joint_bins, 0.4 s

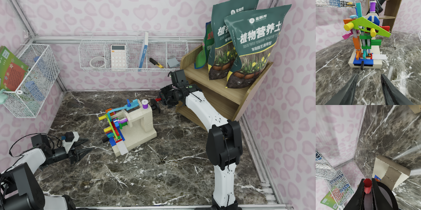R joints 19 115 106 -39 -21 81, 489 -65 199, 47 54 -69, -61 -37 -70, 16. L joints 29 80 37 -35 71 78, 272 270 130, 51 -80 -30, -84 -54 -1, 49. Camera -122 -55 879, 64 0 -77, -1 -100 -1

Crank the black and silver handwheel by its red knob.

127 124 128 117 128 127 24 128 128 128 128 128 128 135
